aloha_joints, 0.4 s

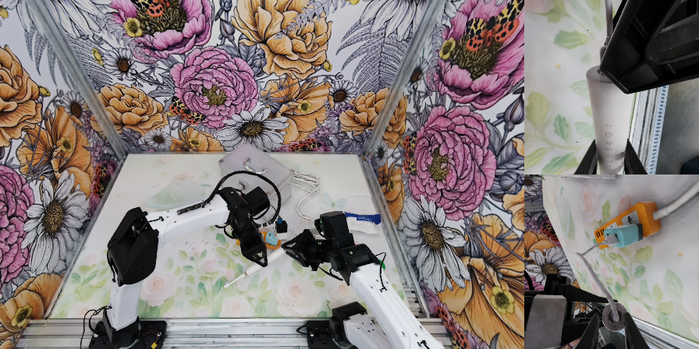R joints 14 50 33 -35 -36 61, 200 -152 146, 34 69 -64, -39 -51 -76, 24. L joints -51 117 95 -62 37 20, 177 -77 112, -42 -44 -79, -83 -16 53, 23. Camera -130 -69 868, 65 -1 -76, 0 -100 1
[-0.896, 2.046, 1.658, -1.080, 0.645, 0.346, 0.25, 0.251, 0.872, 0.582, -0.615, -0.627, 1.061, 0.26]

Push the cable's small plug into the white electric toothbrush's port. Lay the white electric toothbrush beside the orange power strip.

[-0.896, 2.052, 1.670, -1.088, 0.643, 0.344, 0.12, 0.037, 0.856, 0.705, -0.915, -0.725, 0.788, 0.26]
